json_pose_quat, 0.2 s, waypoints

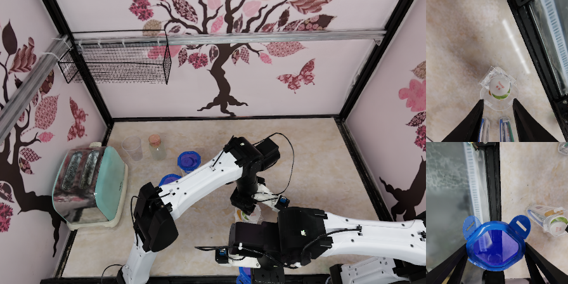R 24 -43 219, 1 17 -99, 100 -5 0, 86. L 202 -51 181, -11 -18 -98, -86 51 1, 47. Camera -125 51 882, 64 1 -77, -1 -100 -2
{"right": {"position": [0.024, -0.043, 0.219], "rotation": [0.058, -0.722, -0.687, -0.060], "gripper": 0.086}, "left": {"position": [0.202, -0.051, 0.181], "rotation": [0.093, 0.495, -0.863, 0.049], "gripper": 0.047}}

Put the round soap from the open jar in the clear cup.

{"right": {"position": [0.024, -0.043, 0.217], "rotation": [0.057, -0.722, -0.687, -0.058], "gripper": 0.078}, "left": {"position": [0.199, -0.054, 0.169], "rotation": [0.104, 0.494, -0.861, 0.055]}}
